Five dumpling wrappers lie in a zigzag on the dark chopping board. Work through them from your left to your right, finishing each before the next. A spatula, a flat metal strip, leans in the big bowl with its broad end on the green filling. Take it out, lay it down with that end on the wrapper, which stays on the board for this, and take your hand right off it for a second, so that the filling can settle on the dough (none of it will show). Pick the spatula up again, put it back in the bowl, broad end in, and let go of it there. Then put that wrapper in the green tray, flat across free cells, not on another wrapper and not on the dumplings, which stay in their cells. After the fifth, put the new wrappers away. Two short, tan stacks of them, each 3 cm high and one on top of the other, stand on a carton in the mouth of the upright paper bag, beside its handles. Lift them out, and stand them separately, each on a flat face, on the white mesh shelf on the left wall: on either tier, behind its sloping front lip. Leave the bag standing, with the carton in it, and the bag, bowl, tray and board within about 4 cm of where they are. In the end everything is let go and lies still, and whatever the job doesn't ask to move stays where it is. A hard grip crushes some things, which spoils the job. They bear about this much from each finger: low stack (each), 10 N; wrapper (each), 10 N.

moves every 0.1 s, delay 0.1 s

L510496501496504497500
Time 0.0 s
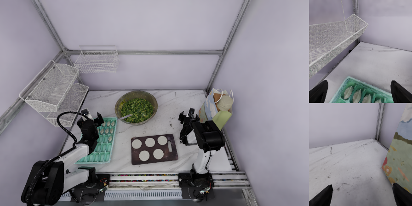C550 R565698388533519593594498467093 L392677370457520588590503543093

L519492503492508494500
L530486505488513492500
L538484507486516491500
L535495504480517494491
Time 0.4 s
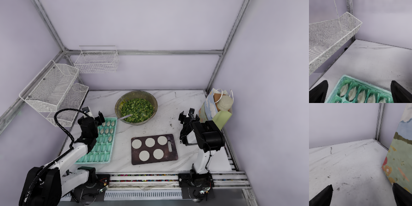C550 R565698388533519593594498467093 L399672371467528590594501534093

L530507500476517497491
L526510497474517499488
L526510497474518501493
L527509498474519502489
